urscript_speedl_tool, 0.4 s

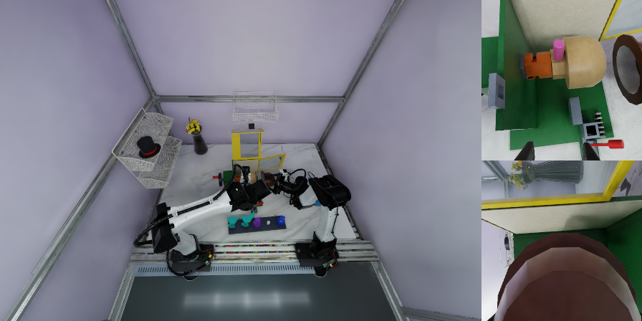R 164 784 478, -91 5 42, 2 100 -6, 76. L 24 664 366, 0 70 71, 100 0 -1, 33. Camera 892, 1 78 62, 100 -1 0

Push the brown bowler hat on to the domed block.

speedl(in_tool([-0.014, 0.003, 0.029, 0.00, 0.01, 0.01]), a=5) # right
rq_move(162) # right
speedl(in_tool([0.000, 0.000, 0.000, 0.00, 0.00, 0.00]), a=5) # left
rq_move(163) # left
